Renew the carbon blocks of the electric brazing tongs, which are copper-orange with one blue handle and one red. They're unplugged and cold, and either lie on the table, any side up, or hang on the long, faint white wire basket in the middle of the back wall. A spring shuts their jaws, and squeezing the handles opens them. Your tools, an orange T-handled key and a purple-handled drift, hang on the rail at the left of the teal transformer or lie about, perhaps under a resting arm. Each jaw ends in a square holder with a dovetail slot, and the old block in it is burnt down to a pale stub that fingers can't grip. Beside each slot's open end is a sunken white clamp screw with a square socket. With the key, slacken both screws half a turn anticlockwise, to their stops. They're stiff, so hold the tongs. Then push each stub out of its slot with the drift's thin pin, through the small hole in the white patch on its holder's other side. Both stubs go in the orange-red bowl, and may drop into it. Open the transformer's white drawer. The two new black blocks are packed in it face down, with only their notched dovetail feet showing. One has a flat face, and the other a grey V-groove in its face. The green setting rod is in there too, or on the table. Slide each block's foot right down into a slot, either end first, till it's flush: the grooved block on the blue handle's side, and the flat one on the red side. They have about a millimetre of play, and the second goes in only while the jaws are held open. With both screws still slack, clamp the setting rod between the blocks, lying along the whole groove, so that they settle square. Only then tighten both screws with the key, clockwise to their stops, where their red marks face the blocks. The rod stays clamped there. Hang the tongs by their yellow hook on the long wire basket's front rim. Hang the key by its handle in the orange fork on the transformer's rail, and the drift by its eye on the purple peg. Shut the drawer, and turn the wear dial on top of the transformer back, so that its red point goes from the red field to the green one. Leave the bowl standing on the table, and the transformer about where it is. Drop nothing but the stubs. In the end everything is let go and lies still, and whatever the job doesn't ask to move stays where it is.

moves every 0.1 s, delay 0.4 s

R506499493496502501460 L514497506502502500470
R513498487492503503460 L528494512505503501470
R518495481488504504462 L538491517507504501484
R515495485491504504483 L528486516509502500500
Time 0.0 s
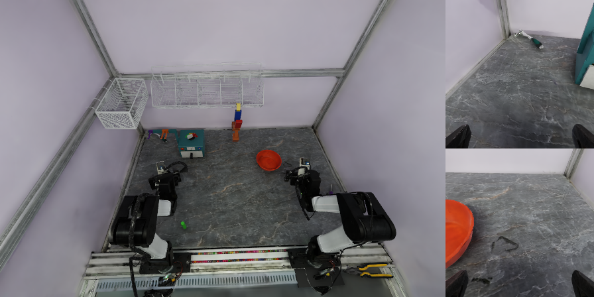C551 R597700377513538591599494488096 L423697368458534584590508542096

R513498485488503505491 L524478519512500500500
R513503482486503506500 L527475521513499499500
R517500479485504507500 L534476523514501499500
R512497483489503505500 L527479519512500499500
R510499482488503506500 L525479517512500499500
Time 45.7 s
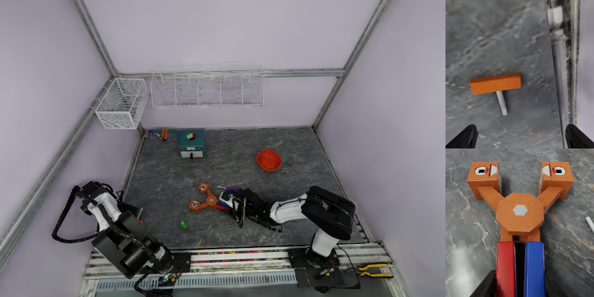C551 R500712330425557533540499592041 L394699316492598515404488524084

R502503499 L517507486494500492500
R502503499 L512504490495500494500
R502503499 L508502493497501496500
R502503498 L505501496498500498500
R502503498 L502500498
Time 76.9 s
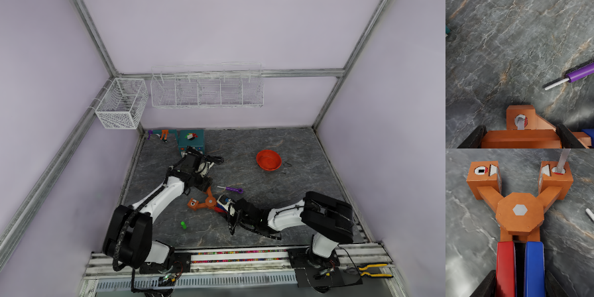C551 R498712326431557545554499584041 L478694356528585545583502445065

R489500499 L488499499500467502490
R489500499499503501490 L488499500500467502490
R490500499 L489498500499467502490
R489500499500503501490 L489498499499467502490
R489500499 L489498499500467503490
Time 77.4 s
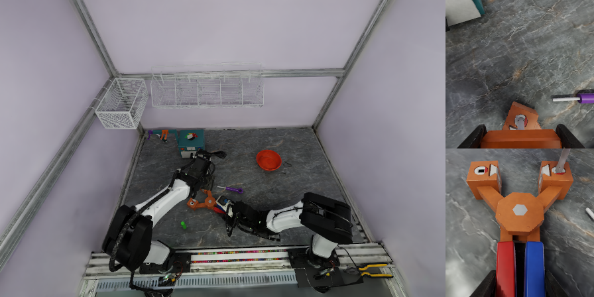C551 R497712325433557548557498582041 L477694356510584553598502478065

R489500499500502501490 L488498498500467503490
R489500498500502501490 L488498497500468503490
R488500498 L487498497500468503490
R489500499 L487498496500468504490
R489500499 L487498496500467504490
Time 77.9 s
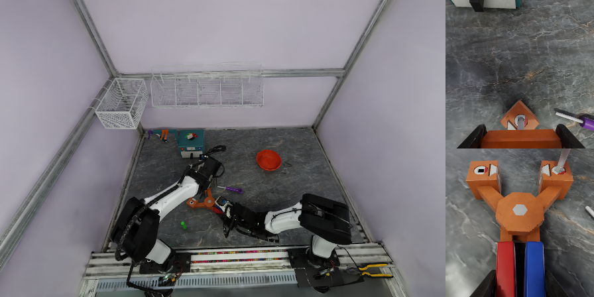C551 R496712325436557551561498579041 L478694356491584553599502514065

R490500499 L487497495500467504490
R490500499 L487497495501468504490
R490500499 L487496495501468504490
R490500499 L488496496501469504490
R490500499 L488496496501469505490
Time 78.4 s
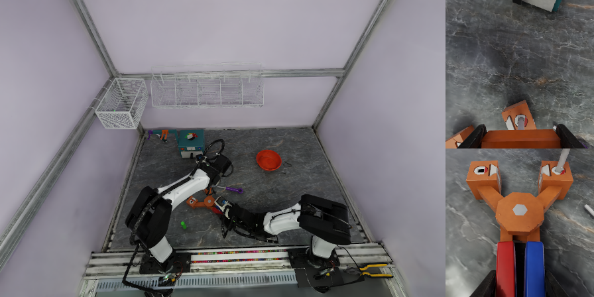C551 R495712325437557553564499577041 L478694356473585546588502548065

R490500499 L488496495501469505490
R490500499 L488496495501469505490
R490500499 L488496495501470505490
R490500499 L489496495501478505490
R490500499 L490496495501486504490
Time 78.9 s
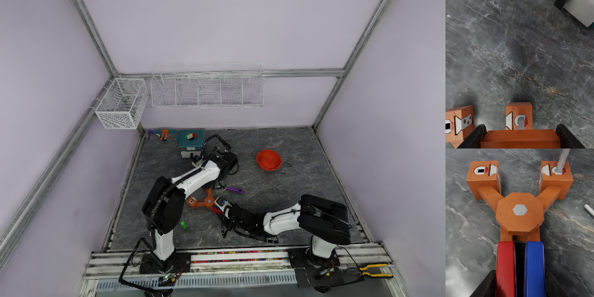C551 R495712325437557553564499577041 L477694356458585532564502577065

R490500499 L490496496501491504490
R490500499 L490496496500493504490
R490500499 L491496497500494504490
R490500499 L491496497500495504490
R490500499 L491496497499496504490
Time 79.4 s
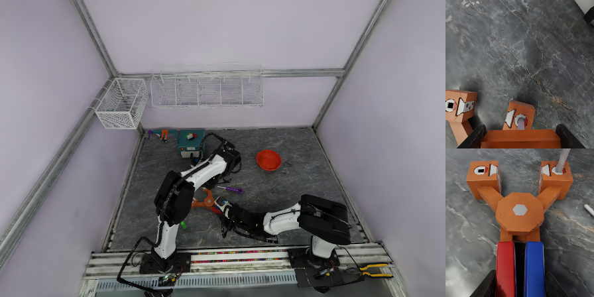C551 R495712325437557553564499577041 L478694356451584522544502590065

R490500499 L491497497499497504490
R490500499 L492496497499498504490
R490500499 L492497497499499504490
R490500499 L492497497499500504490
R491500499 L493497497499500503490
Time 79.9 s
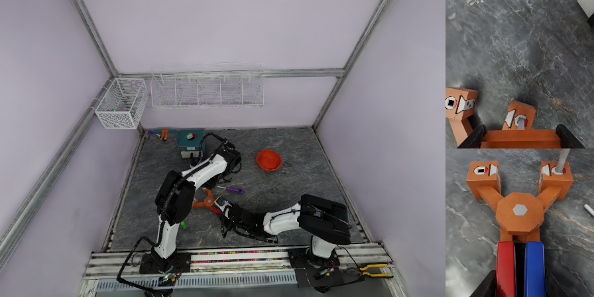C551 R495712325437557553564499577041 L478694356450584521540502591065

R491500499 L493497498499500503490
R491500499 L494497498499501503490
R491500499 L495497498499501503490
R492500499 L495498499499501503490
R492500500 L496498499499502503490
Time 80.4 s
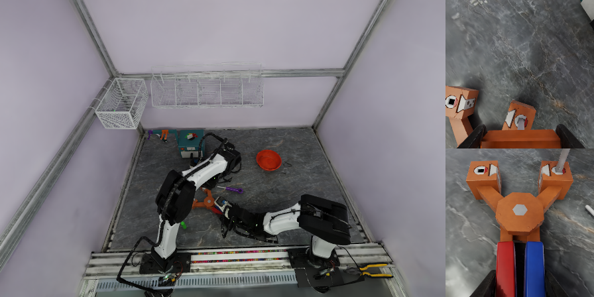C551 R495712325437557553563499577041 L477694355449584520538502592065

R492500500 L496498499499502502490
R493500500 L497498499
R493500500 L497498499
R493501500 L497498500
R493501500 L497499499
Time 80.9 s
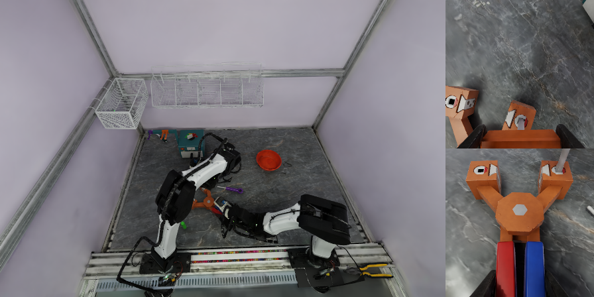C551 R495712325436557552563499578041 L476694355448583519538502593065

R493500500 L498499499
R494501500 L498499499
R494501500 L498499499
R494501500 L498499500
R494501500 L499499500
R495501500
R495500500
R495501500
R495501500
R495501500
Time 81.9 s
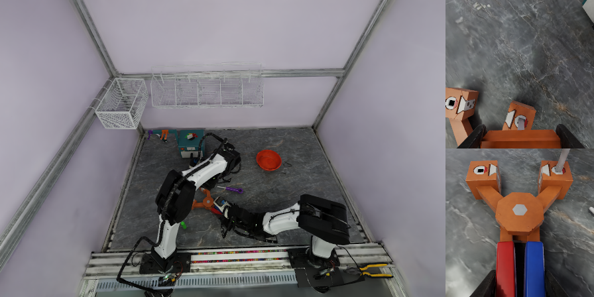C551 R494712324436557552563499578041 L476694355447583519538503592065

R495501500
R495501500
R499500503501496500490 L500499500500505500490
R504501506501492500490 L500500501500509500490
R507501507501489500490 L500500501500509500490
R512501510501487499490 L503500504501507499490
R516501514502488498490 L507501507503504497490
R519501516502489497490 L509500508504502496490
R519501517502490498490 L510500509505501496490
R519501516501490499490 L510500509506500495490
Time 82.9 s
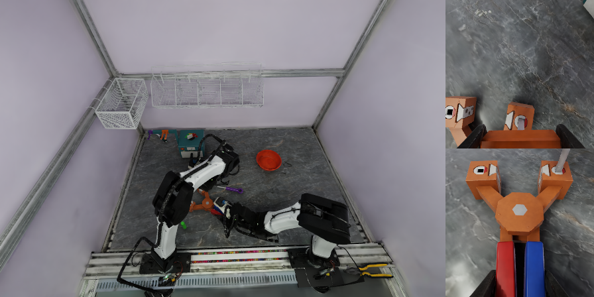C551 R494712323430556545555502583041 L474693353446582520544508589065

R515500513500494499490 L510500509506500495490
R511500510 L509500509506500496490
R507500507 L508501508505499497490
R506500506 L507499507505499497490
R506500506 L507498507504499497490
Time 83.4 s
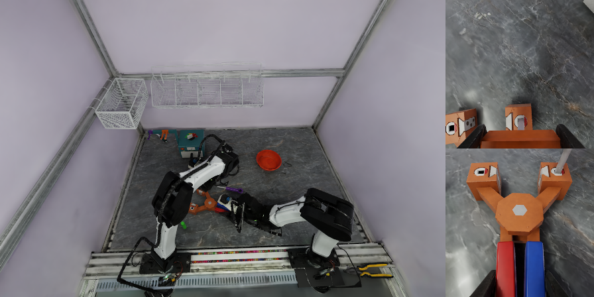C551 R499712327424556533540499592041 L473693353446582520547510588065

R506500505 L507494507504500497490
R506500505 L507491507504500497490
R506500505 L507489507504500497490
R506500505 L507487507504500497490
R506500505 L506485506504499497490
R505500505 L506486506504499497490
R503500504 L505490505503499498490
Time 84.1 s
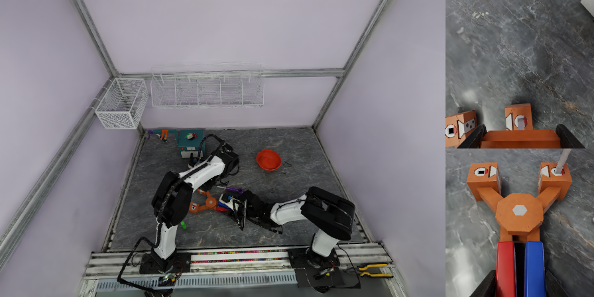C551 R500712328423556532538499593041 L474693353447582520547509588065

R502500503 L507497503501499496490
R502500503 L509502502500499494490
R501500503 L511504502500499493490
R501500503 L512504502500498493490
R501500503 L512505502500498493490
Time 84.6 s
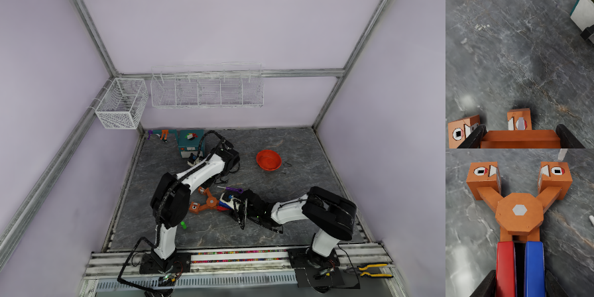C551 R501712328424556532538499593041 L473688354445580524548507588065

R501500503 L512505502500499493490
R501500502 L510507500499499494490
R501500502 L508507500499499495490
R500500502 L506506500499499497490
R500500503 L504504500
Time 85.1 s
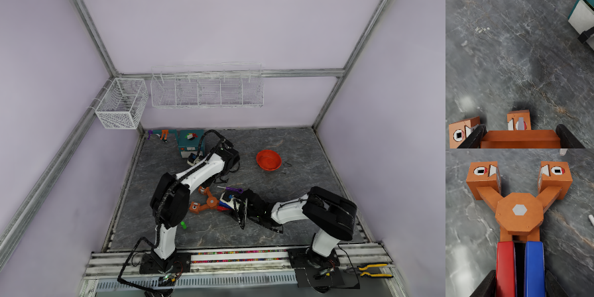C551 R501712328424557532538499593041 L473687355445580525548506588065

R500500502 L502503500
R500500502 L501503500
R500500502 L501503500
R500500502 L500502500
R500500502 L500502500
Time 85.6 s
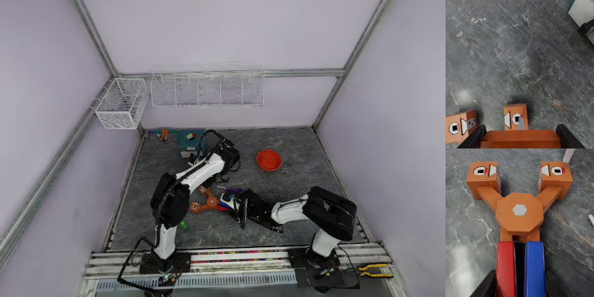C551 R501712328424557532538499593041 L475688355449582524547504588065

R500500503
R500500502
R500500502
R500500502
R500500502
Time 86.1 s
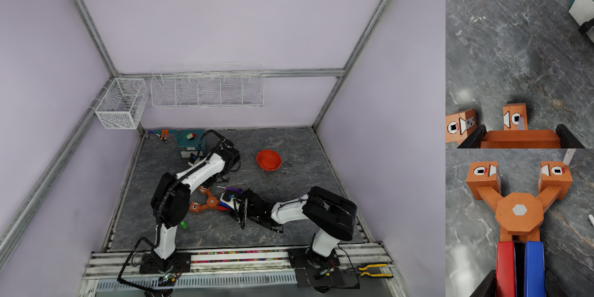C551 R501712328424557532538499593041 L475688355449583523547504588065

R500500502 L499491499500503500490
R500500502 L498482498500507500490
R500500502 L498482496500514500490
R500500502 L496482494501521500490
R500500502 L495485491501526500490
R500500502 L497489492502530500490
R500500502 L500492496502531500490
R500500502 L501494499503532500490
R500500502 L503494500503532500490
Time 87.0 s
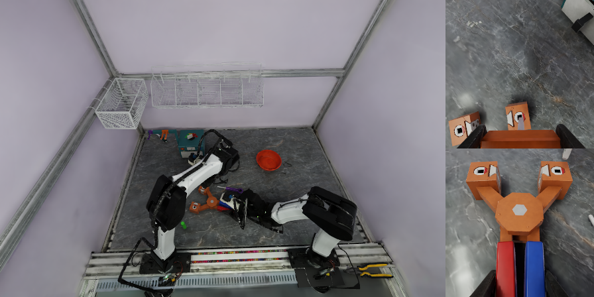C551 R501712328424557532538499593041 L474686353452583528556505583065

R500500502 L504494499503532499490
R500500502 L505494499503532498490
R500500502 L506494499503532497490
R500500502 L506494500503532497490
R500500502 L506494500503532497490
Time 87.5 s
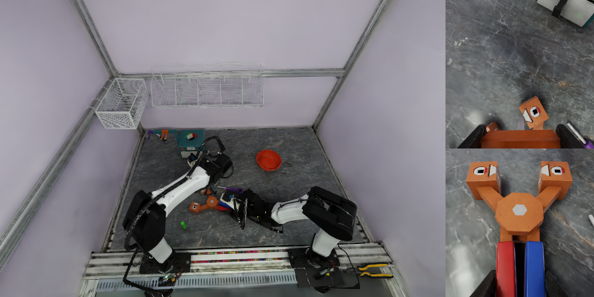C551 R501712328424557532538499593041 L471684349463583541581507558065

R500500502 L507494500503533497490
R500500502 L508494499504533497490
R500500502 L508493499504533497490
R500500503 L509493499504534496490
R500500502 L510492500505534496490
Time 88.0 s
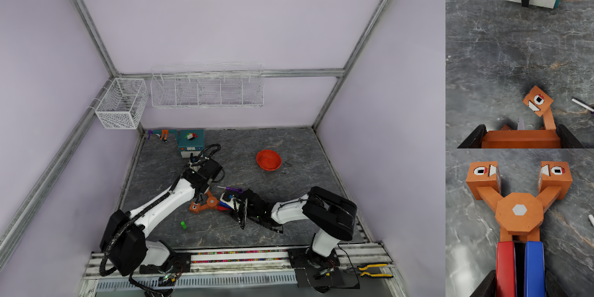C551 R501712328424557532538499593041 L470684345480584550596507527065

R500500502 L511492499505534496490
R500500502 L512492499506535495490
R500500502 L512491499506535495490
R501500502 L511491498506535495490
R500500502 L512490498507536495490
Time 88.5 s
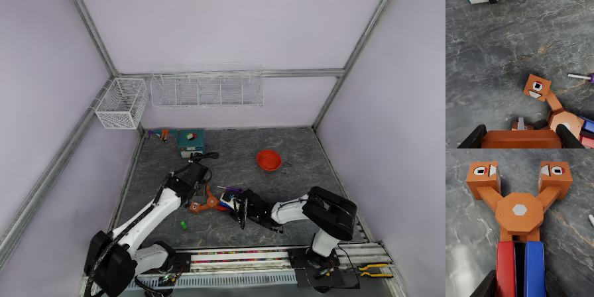C551 R501712328424557532538499593041 L468684342499586551600506492065

R500500502 L512491496507536495490
R500500502 L512492494507536495490
R500500502 L511492492506536495490
R500500502 L511492491506536495490
R500500502 L510491491506537495490
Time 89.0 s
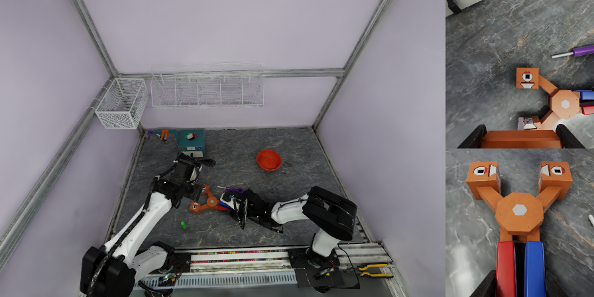C551 R501712328424557532538499593041 L467683340518587546591503459065

R500500502 L511490492506537495490
R500500502 L511487494507537494490
R500500502 L512485494508537493490
R500500502 L511486493508536493490
R500500502 L510487492507536493490
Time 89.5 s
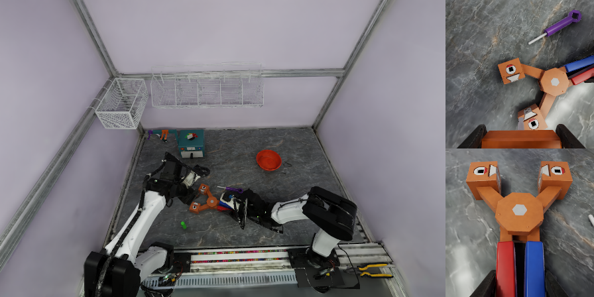C551 R501712328424557532538499593041 L466684337535587535571500430065

R500500502 L509487491507535493490
R500500502 L508488491506535493490
R500500502 L508488489506535492490
R500500502 L507489489506534492490
R500500502 L507489487505534492490
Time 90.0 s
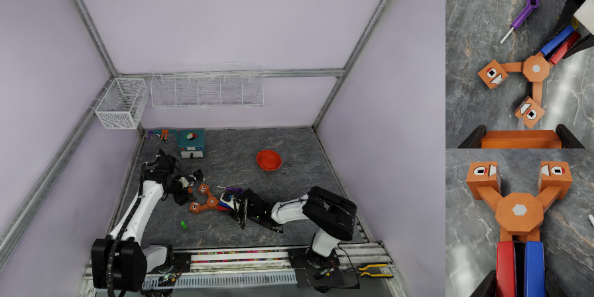C551 R501712328424557532538499593041 L466683334547587518540498408065

R500500502 L506489487505533492490
R500500502 L506492487504531492490
R500500502 L505495487503528492490
R500500502 L506501490502520492490
R500500502 L506505493502513492490
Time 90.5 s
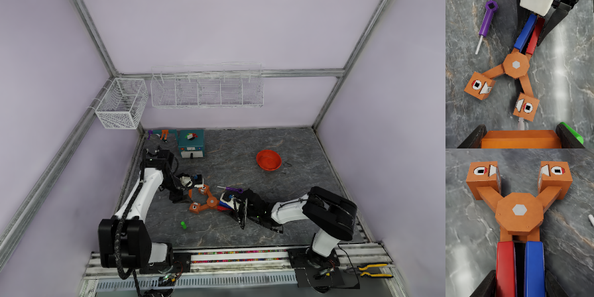C551 R501712328424557532538499593041 L466682332551586500502498400065

R500500502 L507505495502507493490
R500500502 L507506496502504493490
R500500502 L507508497501502494490
R500500502 L507508499502502494490
R500500502 L507508499502501494490
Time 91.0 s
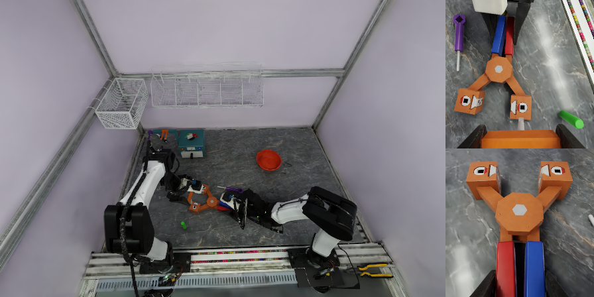C551 R501712328424557532538499593041 L466683330551585486476499403065

R500500502 L507508500501501494490
R500500502 L507507499501501494490
R500500502 L507505500501501494490
R500500502 L507502499501501494490
R500500502 L507501499501501494490
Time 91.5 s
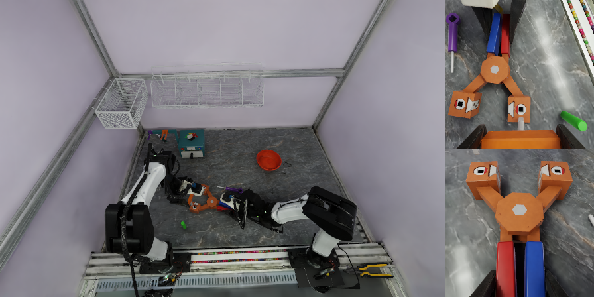C551 R501712328424557532538499593041 L466687329551585486474499403065

R500500502 L507500498501500494490
R500500502 L507500498501500494490
R500500502 L507500498501500494490
R500500502 L507498499501500494490
R500500502 L505497500501500495490
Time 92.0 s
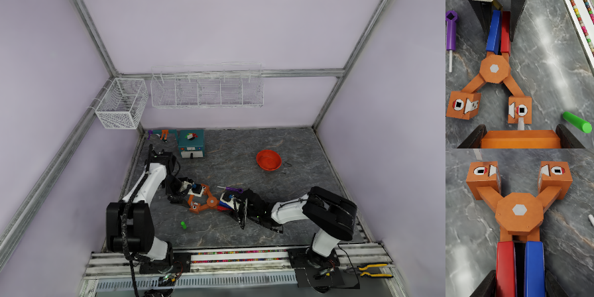C551 R501712328424557532538499593041 L466688329551585486474500404065

R500500502 L504497500501500497490
R500500502 L502498500
R500500502 L500498499
R500500502
R500500502
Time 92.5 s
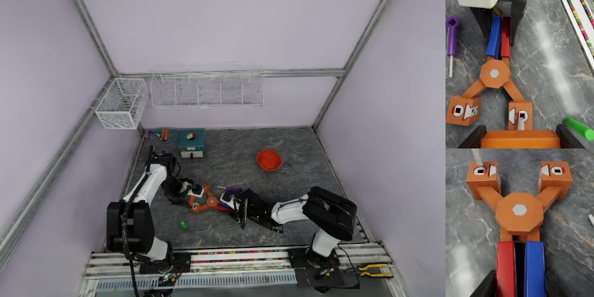C551 R501712328424557532538499593041 L467689329555582486473501404065

R500500502
R500500502
R500500502
R500500502
R500500502 L499503498
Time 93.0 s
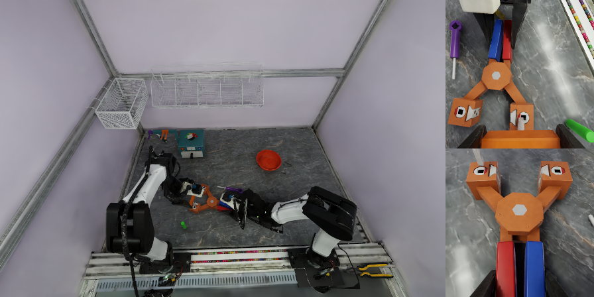C551 R501712328424557532538499593041 L468688329556582486473502404065

R500500502 L499505497
R500500502 L499506497
R500500502 L499506500
R500500502 L499506503
R500500502 L499507504
R500500502 L500506503
R500500502 L500506503
R500500502 L500505504
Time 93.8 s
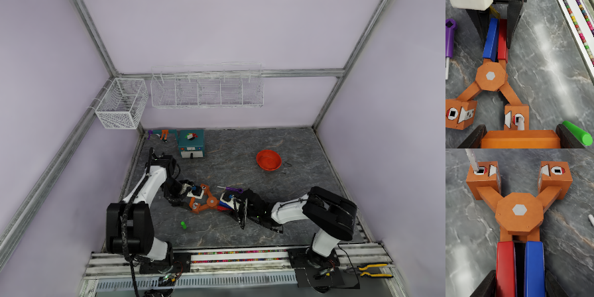C551 R501712328424557532538499593041 L468690327556581485474500404065

R500500502 L500505504
R500500502 L500506504
R500500502 L500505504
R500500502 L500505504
R500500502 L499505503
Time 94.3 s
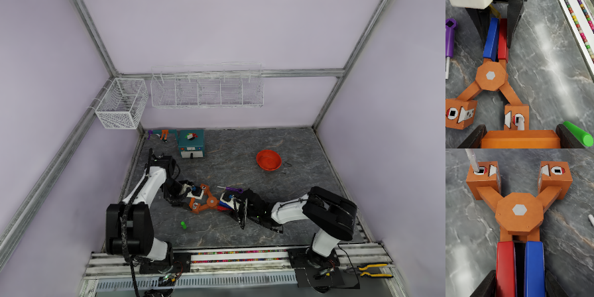C551 R501712328424557532538499593041 L467690327556581486474501403065

R500500502 L499505502
R500500502 L499505503
R500500502 L499505502
R500500502 L499505502
R500500502 L499505502
R500500502 L499505502
R500500502 L499505502
R500500502 L499505502
R500500502 L500505502
R500500502 L499501503
R500500502 L499498503
R500500502 L499496503
R500500502 L499494503
R500500502 L499495504
R500500502 L499495504
R500500502 L499495505
R500500502 L499495505
R500500502 L499496506
R500500502 L499497505
R500500502 L499499502
R500500502 L499501500
R500500502 L499503500
R500500502 L499506500
R500500502 L499505500
R500500502 L499505500
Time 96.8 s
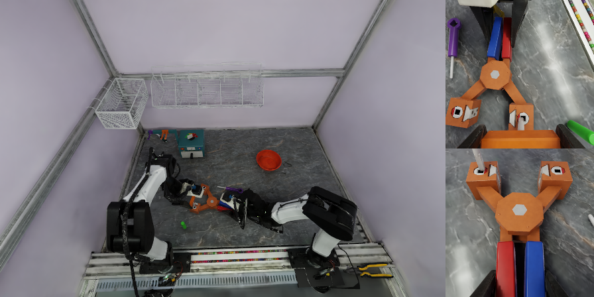C551 R501712329424557532538499592041 L468690329556581486474502403065

R500500502 L499505499
R500500502 L499505499
R500500502 L499505499
R500500502 L499505499
R500500502 L499505499
R500500502 L499505499
R500500502 L498505499
R500500502 L498505499
R500500502 L499505499
R500500502 L499505499
R500500502 L499505499
R500500502 L499501499
R500500502 L499498498
R500500502 L499497498
R500500502 L499496499
R500500502 L499497500
R500500502 L499497499
R500500502 L498498499
R500500502 L499499499
R500500502 L499500499
R500500502 L499502499
R500500502 L499504499
R500500502 L499505499
R500500502 L499505499
R500500502 L498505498
R500500502 L498505498
R500500502 L499505498
R500500502 L499505498
R500500502 L499505498
R500500502 L499505498
R500500502 L499505498
R500500502 L499505498
R500500502 L498505498
R500500502 L498505498
R500500502 L499505498
R500500502 L499505497
R500500502 L499501498
R500500502 L498497498
R500500502 L499497498
R500500502 L499496500
R500500502 L499496500
R500500502 L499496500
R500500502 L499496500
R500500502 L499496500
R500500502 L499496500
R500500502 L499496500
R500500502 L500497499
R500500502 L501497497
R500500502 L501498496
R500500502 L501498497
R500500502 L501499498
R500500502
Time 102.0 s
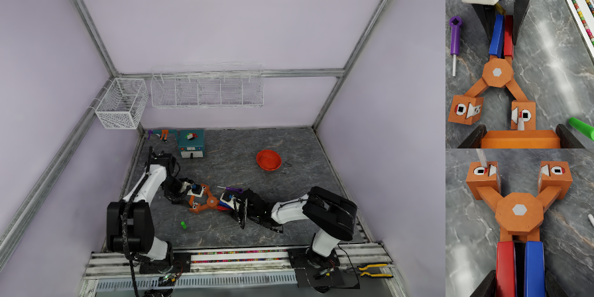C551 R501712329424557532538499592041 L467689330555582487474503404065

R500500502
R500500502
R500500502 L502499499500501499490
R500500502 L504499498
R500500502 L504499499
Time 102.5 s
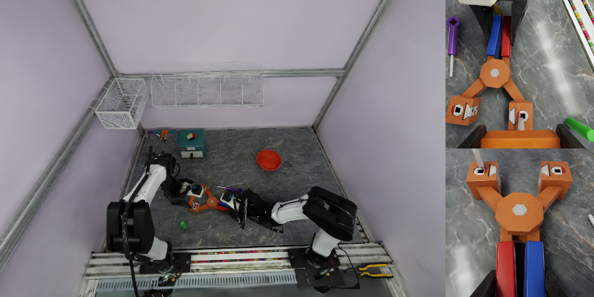C551 R501712329424557532538499592041 L467689329555582486474501404065

R500500502 L503499499
R500500502 L502500499
R500500502 L502501499499501499490
R500500502 L502503499
R500500502 L502504499498501499490
R500500502 L502506499497500499490
R500500502 L502507499496500500490
R500500502 L502506499496500500490
R500500502 L502505500
R500500502 L501503500
R500500502 L501502500
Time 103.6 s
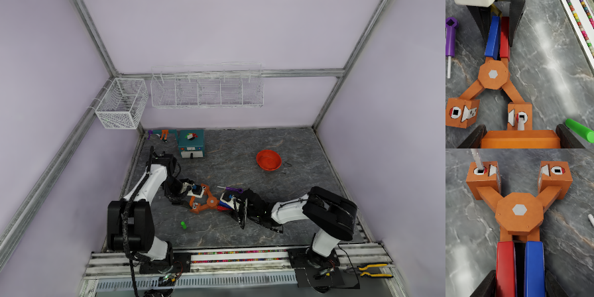C551 R501712329424557532538500592041 L467690329555582485473500404065

R500500502
R500500502
R500500502
R500500502
R500500502
R500500502
R500500502
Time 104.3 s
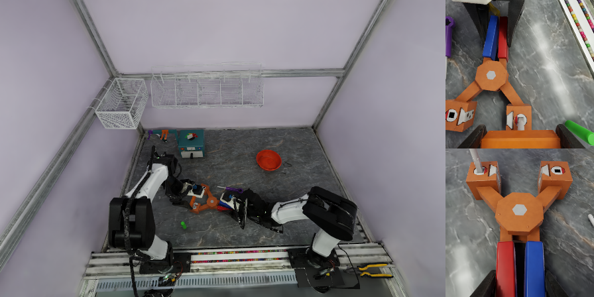C551 R501712329424557532538500592041 L468691328555581482472498404065

R500500502
R500500502
R500500501500503500490 L500503500500498500490
R500500499500504500490 L499506500500496500490
R500500498500505500490 L499506500501489500490
R500500496500507500490 L499506500501482500490
R499500495500507500490 L500502499501476500490
